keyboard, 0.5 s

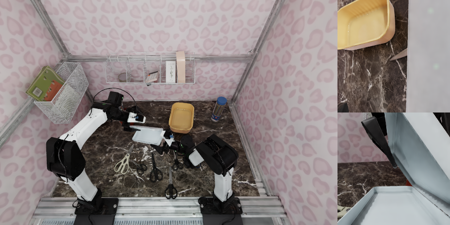R -77 728 419, -92 -1 39, 38 -9 92, 86. L -169 679 498, 66 72 21, -19 43 -88, 88. Camera 885, -1 77 64, 100 1 0

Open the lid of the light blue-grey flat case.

R> d2 f1 w3 x14 L> d15 r12 w43 e1
